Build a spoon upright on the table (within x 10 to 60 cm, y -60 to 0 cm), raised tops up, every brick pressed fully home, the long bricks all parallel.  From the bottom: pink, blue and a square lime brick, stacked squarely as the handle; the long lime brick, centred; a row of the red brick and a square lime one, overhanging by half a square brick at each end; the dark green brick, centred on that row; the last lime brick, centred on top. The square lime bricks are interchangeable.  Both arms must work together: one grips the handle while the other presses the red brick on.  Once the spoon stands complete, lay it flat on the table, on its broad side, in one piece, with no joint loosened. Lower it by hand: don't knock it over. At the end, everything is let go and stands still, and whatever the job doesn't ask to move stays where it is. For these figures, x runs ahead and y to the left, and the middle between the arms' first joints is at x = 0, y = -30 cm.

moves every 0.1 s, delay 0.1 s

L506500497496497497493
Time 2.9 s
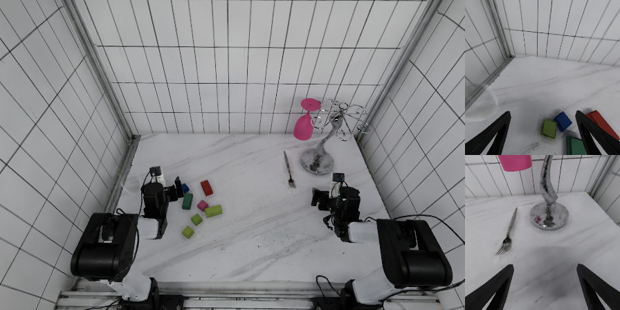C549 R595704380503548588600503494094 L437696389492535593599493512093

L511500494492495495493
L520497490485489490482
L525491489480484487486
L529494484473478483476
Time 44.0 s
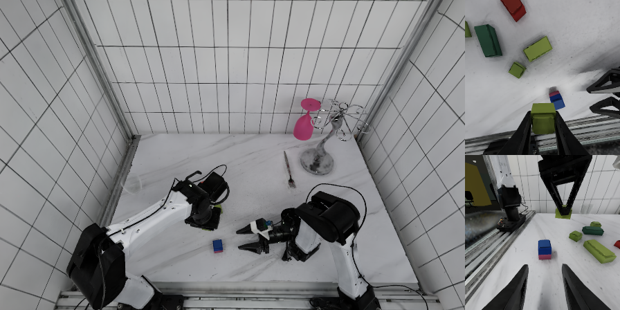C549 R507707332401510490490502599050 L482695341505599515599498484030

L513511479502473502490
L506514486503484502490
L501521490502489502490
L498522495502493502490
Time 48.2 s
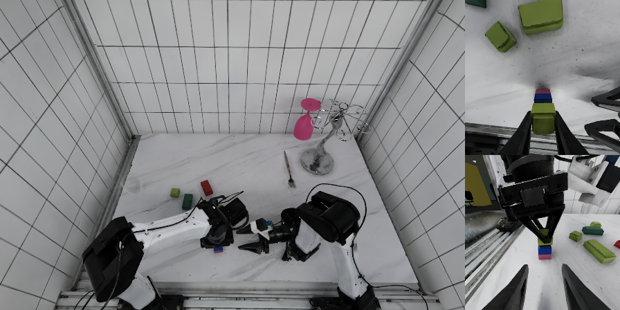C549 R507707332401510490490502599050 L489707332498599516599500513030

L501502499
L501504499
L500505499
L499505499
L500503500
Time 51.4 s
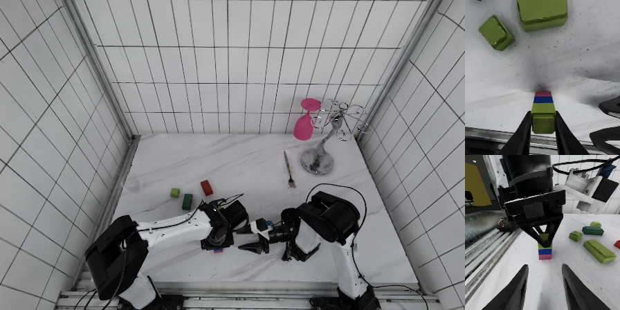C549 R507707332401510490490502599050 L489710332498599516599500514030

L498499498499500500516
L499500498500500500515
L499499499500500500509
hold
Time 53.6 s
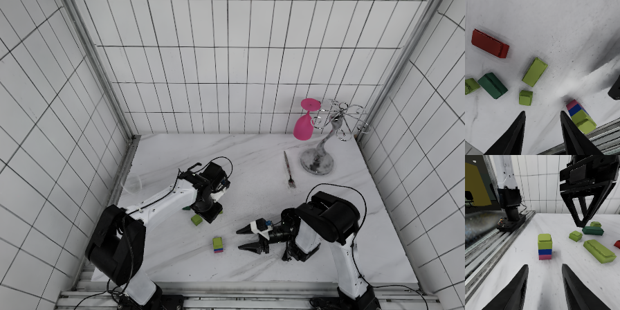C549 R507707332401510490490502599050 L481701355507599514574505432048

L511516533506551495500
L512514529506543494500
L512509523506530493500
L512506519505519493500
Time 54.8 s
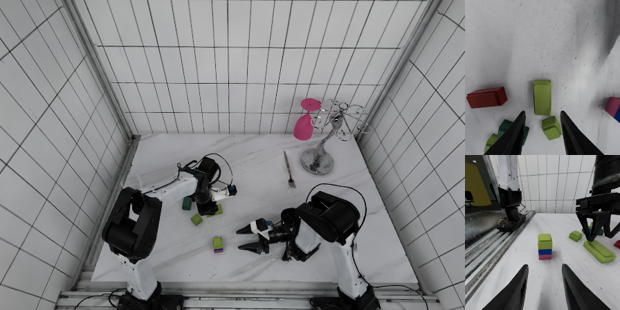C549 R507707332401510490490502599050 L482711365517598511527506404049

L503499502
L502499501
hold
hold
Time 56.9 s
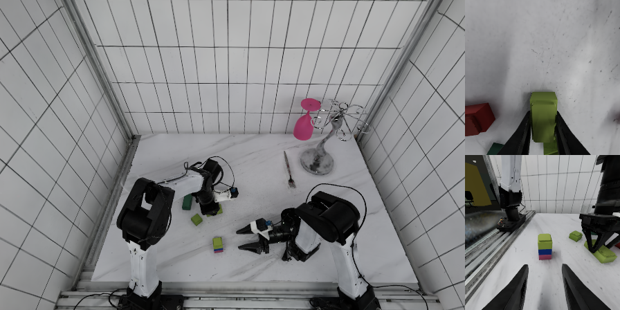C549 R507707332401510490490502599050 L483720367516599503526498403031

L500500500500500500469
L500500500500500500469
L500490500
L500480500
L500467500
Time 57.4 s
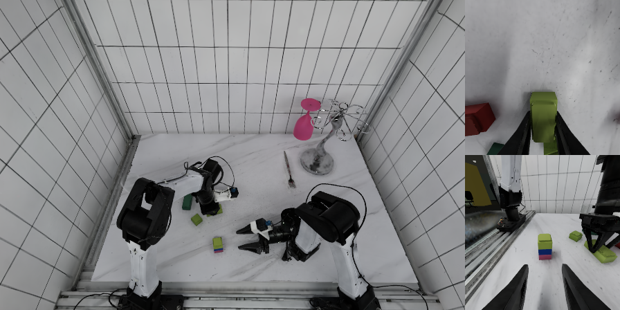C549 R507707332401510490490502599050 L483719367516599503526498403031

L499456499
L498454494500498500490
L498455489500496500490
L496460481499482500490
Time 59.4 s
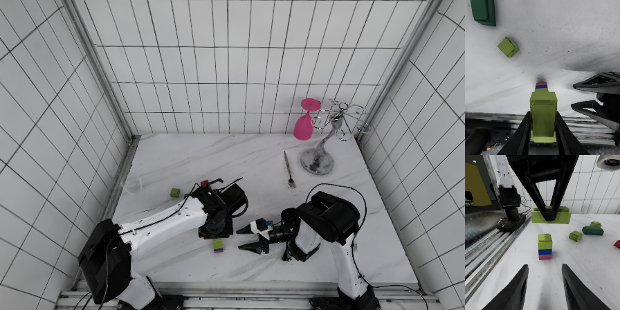C549 R507707332401510490490502599050 L489695332500599512600499507030

L495513500505495501490
L497511501505497501490
L497510501505498502490
L497506502504498502490
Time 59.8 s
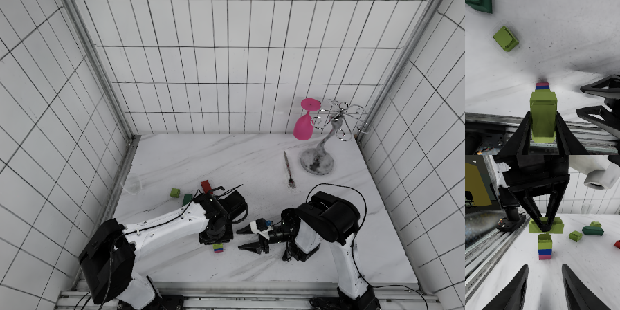C549 R507707332401510490490502599050 L489700331500599513599499511030

L495503503504498502490
L493502503503498503490
L492503502503499504490
L491503501503499504490
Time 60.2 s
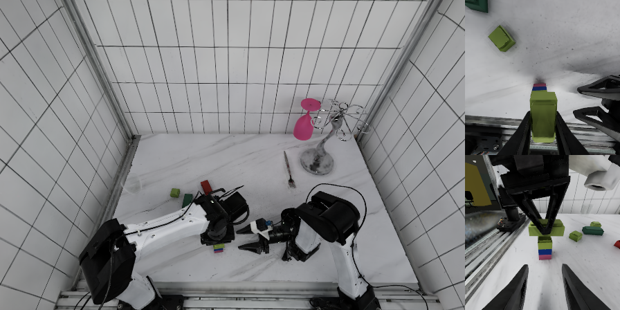C549 R507707332401510490490502599050 L490700331501599514599497512030

L491503501503499504490
L492502501502499503490
L496499501
L498498501
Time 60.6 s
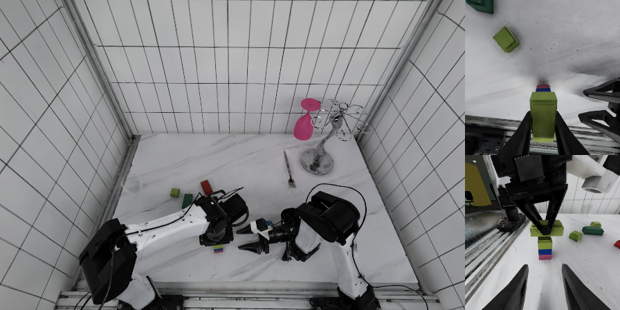C549 R507707332401510490490502599050 L489702331498599515599500512030

L498498500
hold
hold
hold
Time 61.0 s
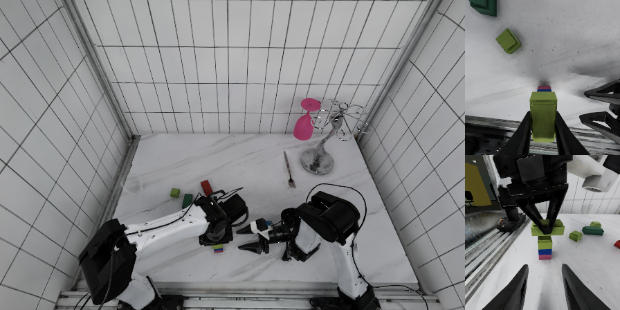C549 R507707332401510490490502599050 L488701332498599516599500513030

hold
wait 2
L500503498499499500490
L501506496
L502508496
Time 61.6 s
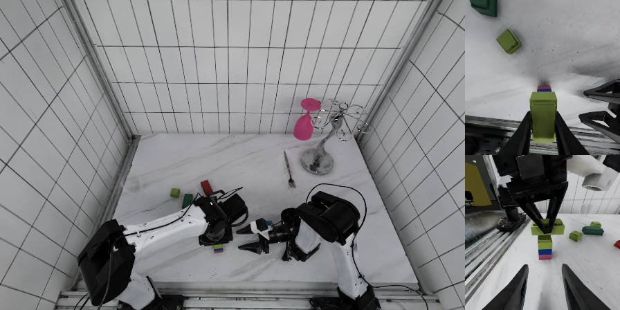C549 R507707332401510490490502599050 L488701332498599516599500513030

L504508497
L505506499
L505506500
L504505501
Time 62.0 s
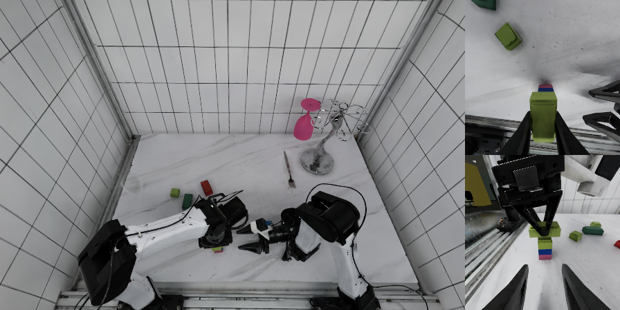C549 R507707332401510490490502599050 L488703330497599516599501513030

L504504501
L504503501
L504503501
L503503501
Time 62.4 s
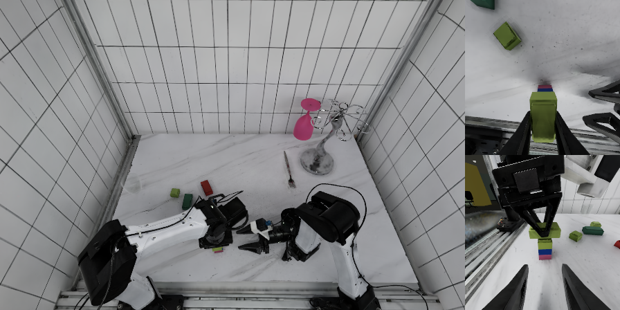C549 R507707332401510490490502599050 L488703330498599516599500514030

L503503500
L503503500
L502503500
L501503500
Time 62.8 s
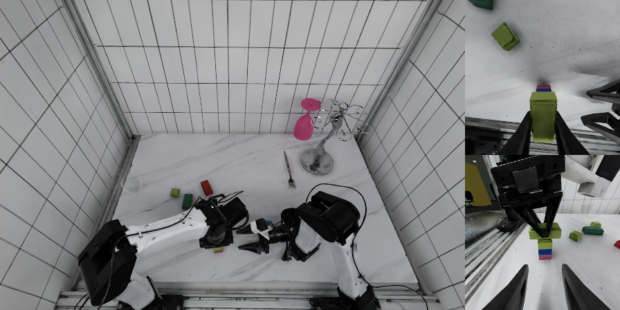C549 R507707332401510490490502599050 L489703331498599517599499514030

L500502500
hold
hold
hold
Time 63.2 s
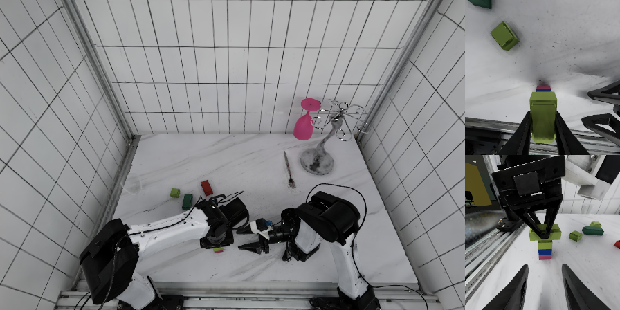C549 R507707332401510490490502599050 L489704331498599516599500514030

L499494501
L498488503
L499488503
L500488502
L500495501
L500499499
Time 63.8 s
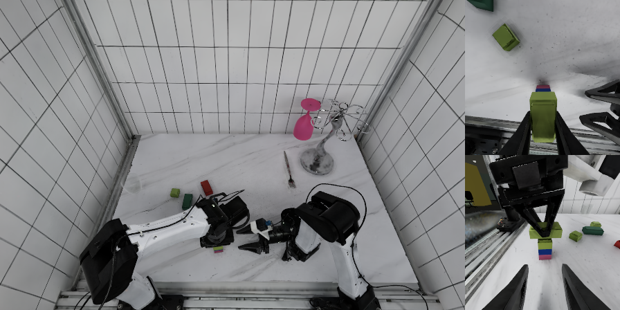C549 R507707332401510490490502599050 L489703331498599516599500514030

L501502499
L501504498
L501505498
L500505498
L501503499
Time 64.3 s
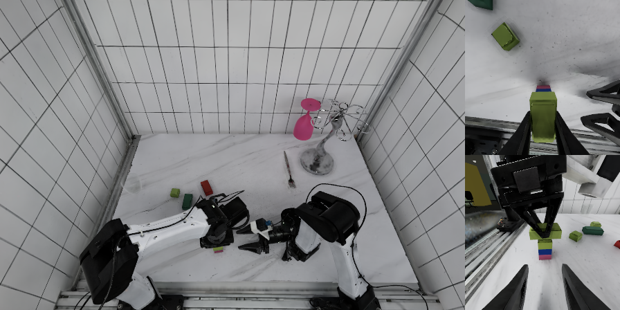C549 R507707332401510490490502599050 L489704331498599516599500514030

hold
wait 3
L499494500
L497488502
L497488502
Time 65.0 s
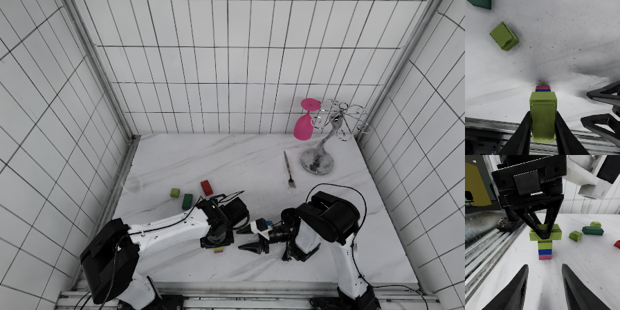C549 R507707332401510490490502599050 L489704331498599516599500514030

L499489502
L501493501
L501497500
L502499500
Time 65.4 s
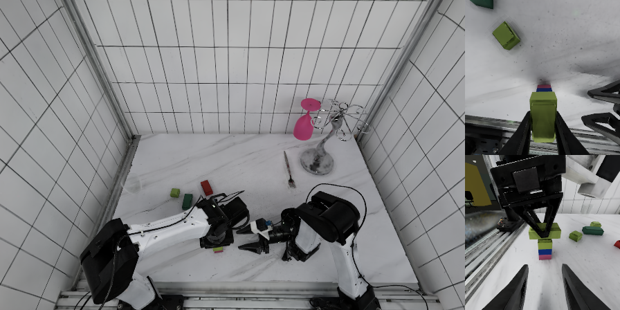C549 R507707332401510490490502599050 L489703330497599515599501514031

L502501499
L502502500
L501503500
hold
hold
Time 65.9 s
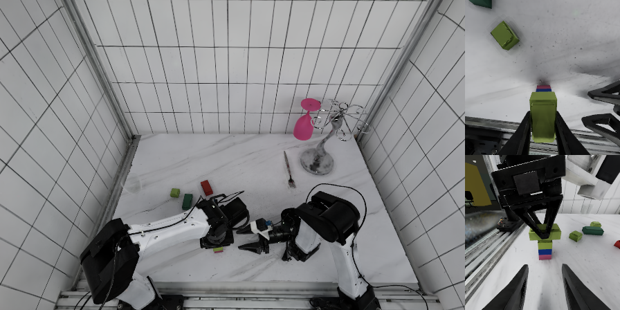C549 R507707332401510490490502599050 L489704330498599516599500514031

hold
hold
L500502499500499501490
L499503499
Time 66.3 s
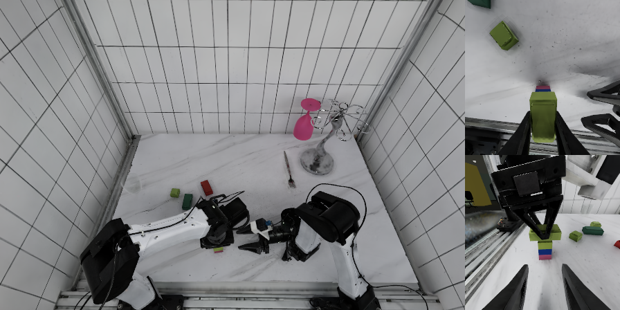C549 R507707332401510490490502599050 L489704331498599516599500514031

L499503499
L498503500499500501490
L498505500
L498508500500500500490
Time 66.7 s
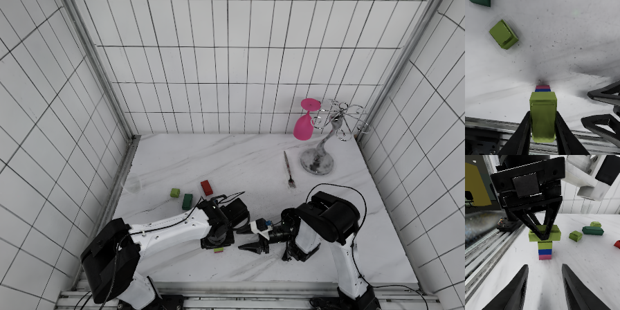C549 R507707332401510490490502599050 L489704330498599516599500514031

L499510499
L498513499
L499510499
L498509499
L497509498
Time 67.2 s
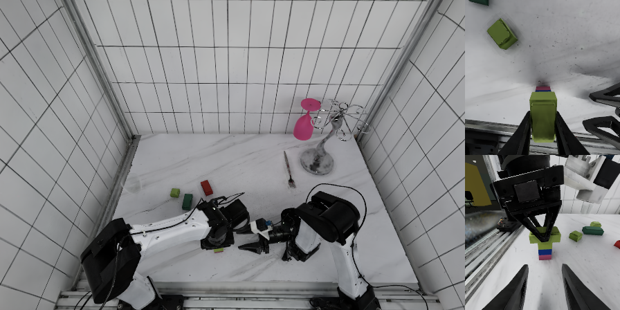C549 R507707332401510490490502599050 L489706330498599517599499514031

L497509498
L497509498
L497509498
L497509498
L497509498
L497509498
L497509498
L497509498
L497509498
L497509498
L497504498499500501506
L497499498
L497500498499500501515
L498500499499500501515
L499500499500500501510
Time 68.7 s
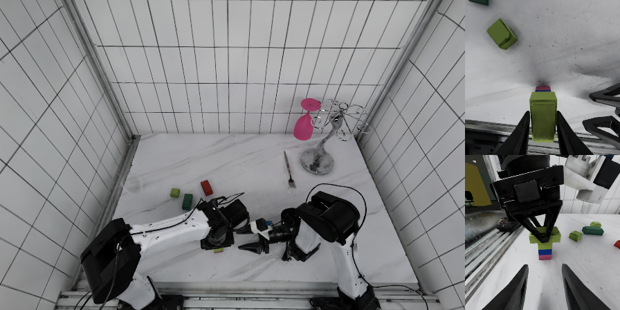C549 R507707332401510490490502599050 L489706330498599517599499514040

hold
hold
L498499500
L498485500
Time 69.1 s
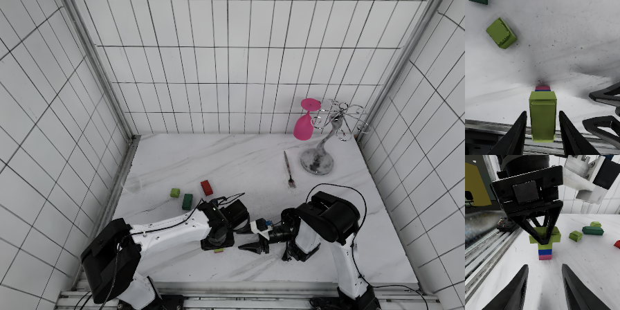C549 R507707332401510490490502599050 L489706330498599517599499514044

L498471500
L499456501
L500446502
L493455518501499499500
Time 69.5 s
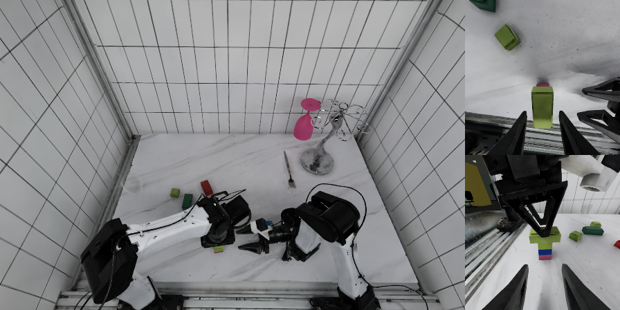C549 R507707332401510490490502599050 L490699331497599516599500514044

L485468534500498500500
L478484553500496500500
L478494564500496501500
R497505501500499500500 L482502568501497500500
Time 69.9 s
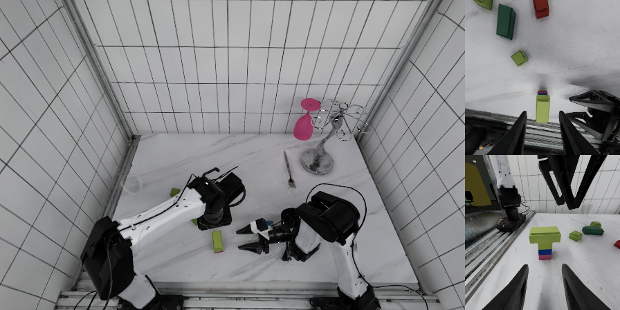C549 R507707332401510490490502599050 L486690343497598517598499522044

R494510503500498500500 L485504570503497499500
R482513502500497500500 L487508571505497497500
R471513499500495501500 L489511574506496497500
R467508495500495501500 L490518574506496497500
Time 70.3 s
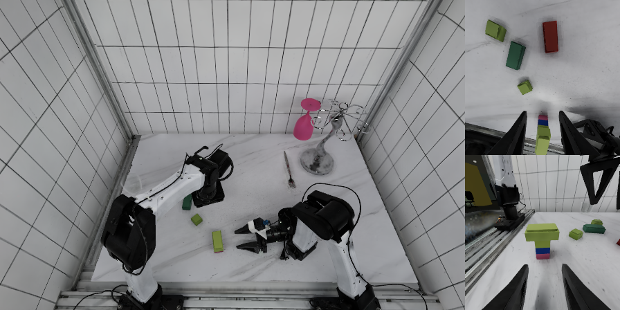C549 R504710333401510488488502599050 L480694364494599516595500531044

R468505495500496500500 L490523574506495496500
R476502497 L491525564506496496500
R480504499 L493524556506497497500
R487506500497501498500 L497519543506500497500
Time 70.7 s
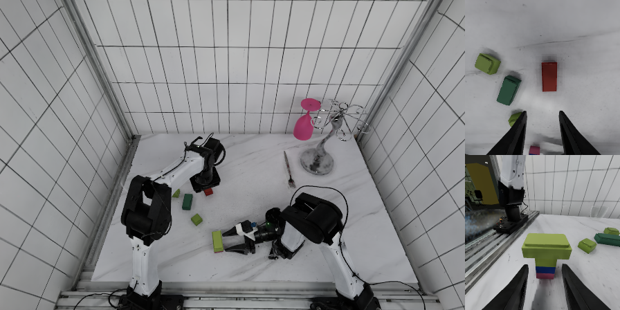C549 R494710331402508482482499598050 L475704384494598517592499539044

R490507501497501498500 L499514536506501497500
R494507501497501498500 L501505525505502498500
R496506501497501498500 L501498518505502498500
R497505500497501498500 L502495514504502498500
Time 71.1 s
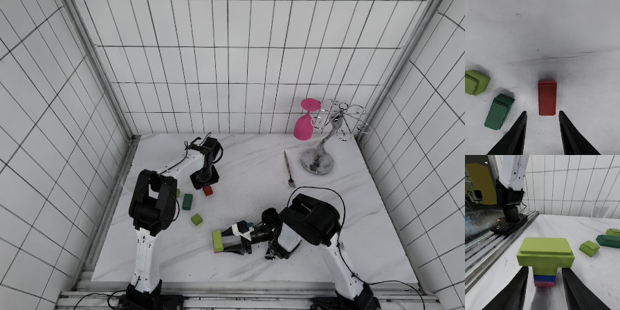C549 R492710331402508482482499598050 L474711391494598518592498540044

R498505500498501498500 L502494511504502498500
R498505500 L501494511503502499500
R498505500 L501494510503502499500
R498504500 L501495509503501499500
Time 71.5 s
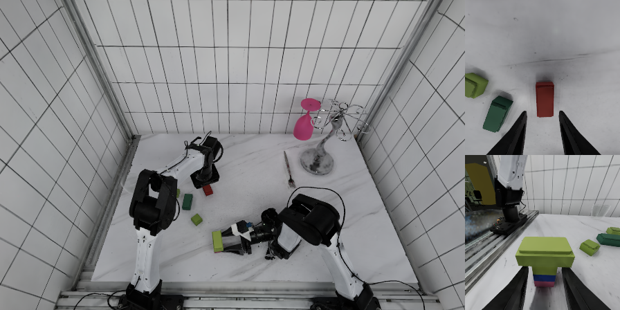C549 R492711331402509482482500598050 L475710393495598520592497539044

R499503500 L499499505
L500501502
hold
hold
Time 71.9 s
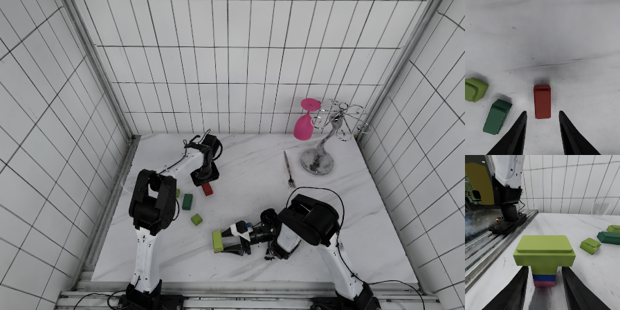C549 R491712331402510483483501599050 L475709395496598521592495538044

hold
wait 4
L500514499497500501500
L500527499494501502500
L499532499493501502500
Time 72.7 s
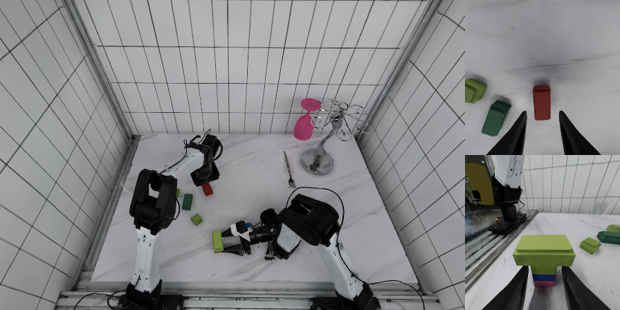C549 R491712332402510483483501599050 L475711395496598521592496538044

L499529497494501502500
L499515498497500501500
L499504500
hold
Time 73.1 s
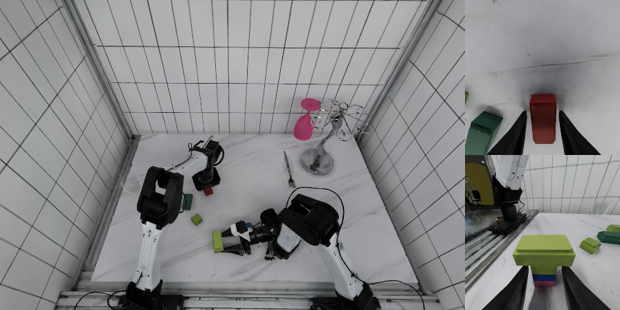C549 R491712332402510483483501599050 L475720394494599514593500538044

hold
hold
hold
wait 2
R500500500500500500460 L499500499499500500460
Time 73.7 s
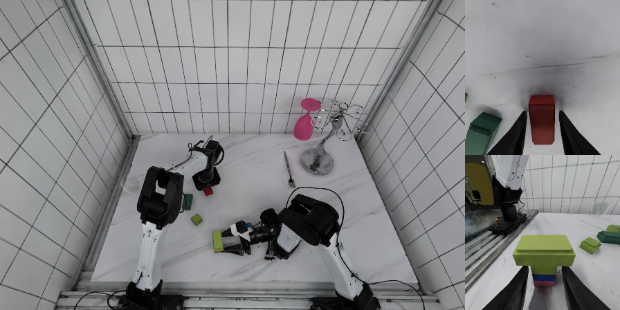C549 R491712332402510483483501599050 L475720395494599515593500538044

R500500500500500500460 L499500499499500500460
R500500500500500500469 L499500499499500500469
R500500501500500500470 L500500500500500500469
R500500500500500500470 L501500500500500500469
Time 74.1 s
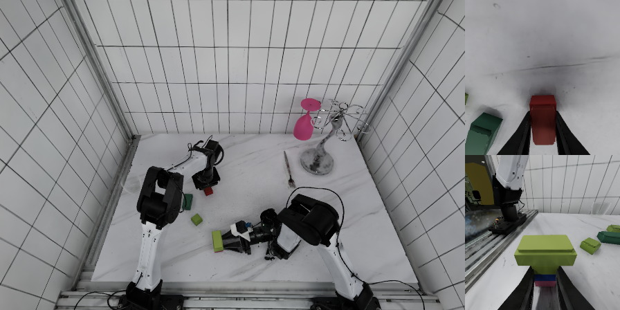C549 R491712331402510483483501599031 L475720395494599515592500538030

hold
L501490500
L501480500
L501467500
L500457499
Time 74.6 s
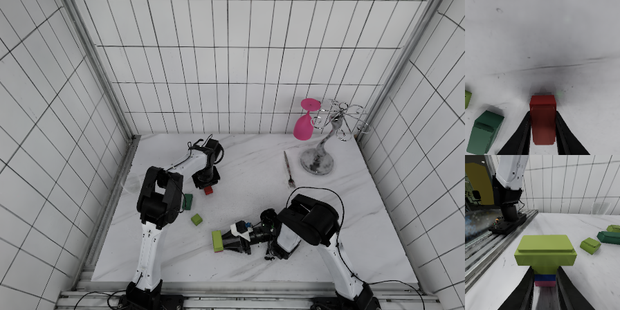C549 R491712332402510483483501599031 L475718395494599515592500538030

L501450484500501500490
L503445471499502500490
L506443450499505500490
L508444438500507500490
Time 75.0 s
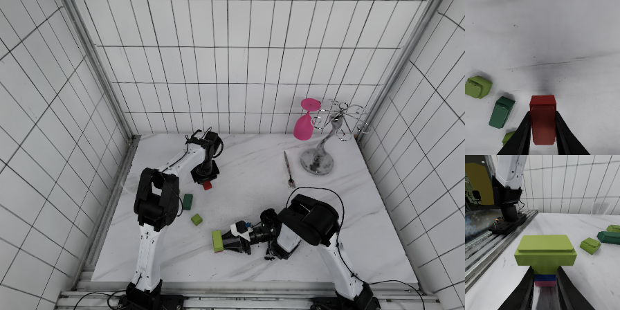C549 R491712332402510483483501599031 L474709395494599515592500538030

L511454426499509500490
L512462425500509500490
L511471425500509500490
L510476426500508500490
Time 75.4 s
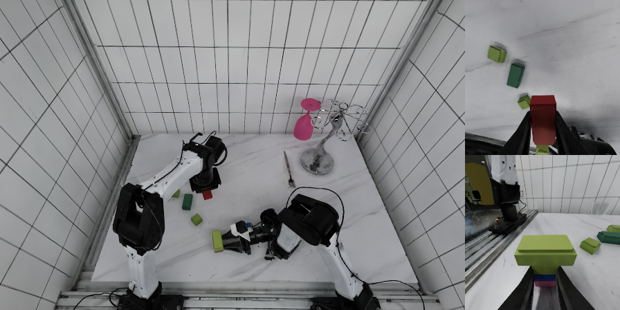C549 R491712332402510483483501599031 L478692372496599515596500527030

L511480426500507500490
L511483426501507500490
L511490431501506500490
L511496436501504501490
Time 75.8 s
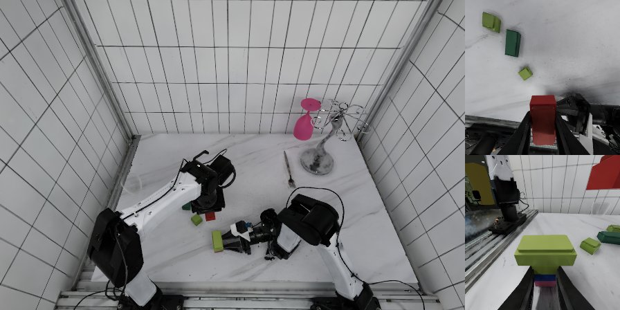C549 R491712332402510483483501599031 L483687348499599516599499515030

L510504452
L510510464501497502490
L504515479501495501490
L501516489503495501490
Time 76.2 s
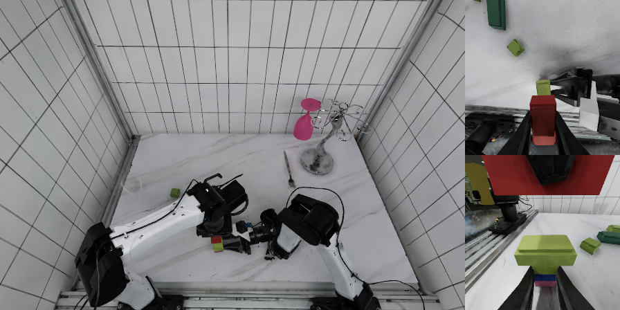C549 R491712332402510483483501599031 L489688331499599514600500508030

L500515495504495500490
L501513498504497499490
L502511498504498499490
L501510499504498499490
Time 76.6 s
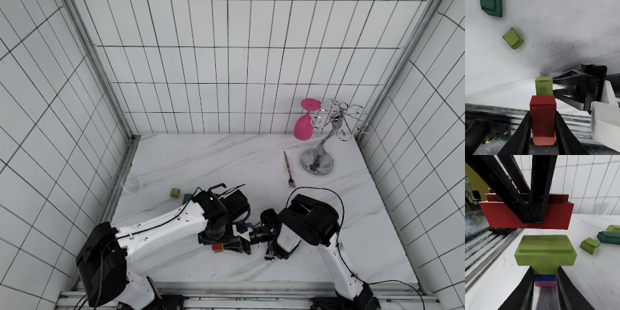C549 R491712332402510483483501599031 L489694329497599513599501511030

L501506499504498499490
L499503500504498500490
L498500501503498500490
L497499501503499501490
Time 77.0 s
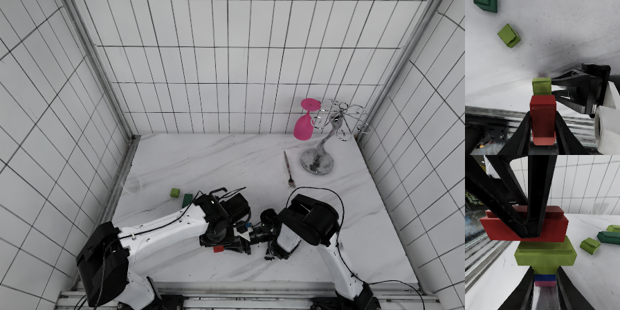C549 R491712332402510483483501599031 L490696329499599514599500512030

L496500500503499501490
L497499500503499501490
L497499500
L498498500
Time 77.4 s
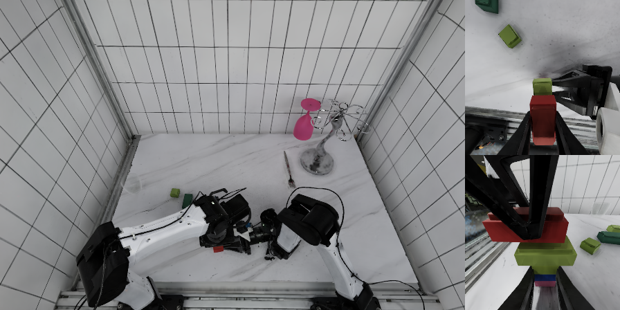C549 R491712332402510483483501599031 L489697329498599515599501512030

L498498500
hold
hold
hold
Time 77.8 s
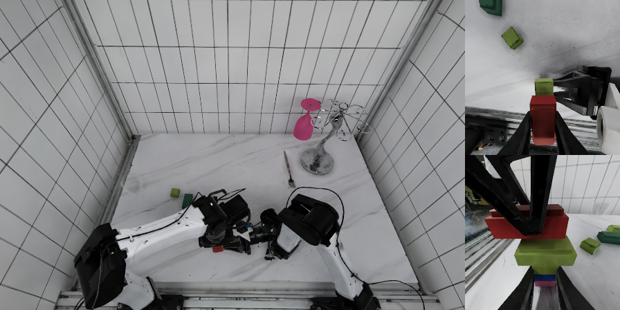C549 R491712332402510483483501599031 L489696329498599517599500513030

hold
L501503500499499500490
L501506501
L501508500
L501510499
L502509499
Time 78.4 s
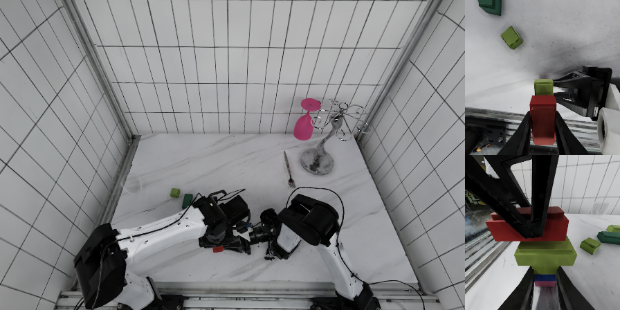C549 R491712332402510483483501599031 L489697329498599517599500513030

L502508499
L503506499
L502506499
L501505499
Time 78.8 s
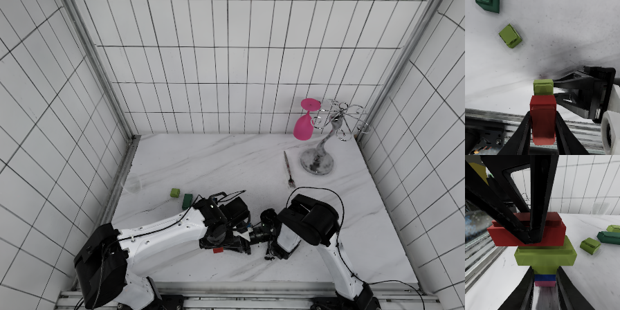C549 R491712332402510483483501599031 L489698328498599517599499513030

L500505500
L500505499
L500504499
L500504499
L500504499
L500502500
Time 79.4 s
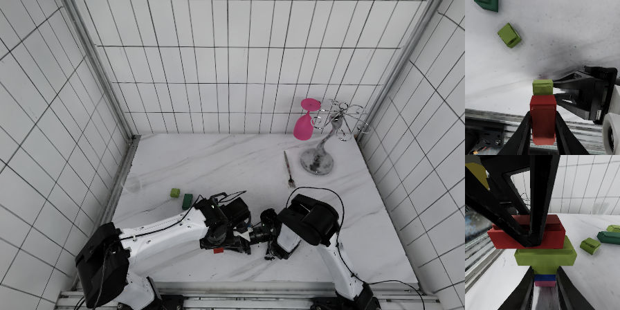C549 R491712332402510483483501599031 L489699328498599517599500514030

hold
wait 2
L499494501500499500490
L498488503
L499488503
